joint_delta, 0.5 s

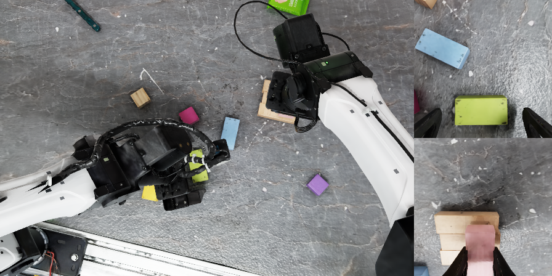R joints 30 118 86 -50 5 29, 374 -107 38, 17 0 -99, 1 -100 0, 29. L joints -47 87 37 -11 8 16, 211 45 26, 22 -46 -86, -90 -44 1, 92. Camera 141 0 755, 17 4 -98, 23 -97 0

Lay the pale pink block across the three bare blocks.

R499504500505499501471 L496518497522491495501
